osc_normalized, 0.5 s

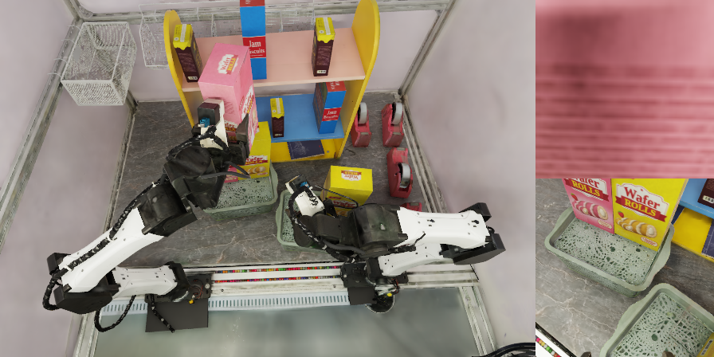R 117 -52 312, 66 42 -62, 53 -85 -1, 39. L 253 82 498, 96 -28 -1, -27 -96 4, 61. Camera -155 24 992, 47 -2 -88, -7 -100 -2

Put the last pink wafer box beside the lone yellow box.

[-0.076, -0.215, 0.064, -0.061, 0.025, 0.196, 0.13, -0.221, -0.156, -0.264, -0.003, -0.020, -0.318, -0.06]
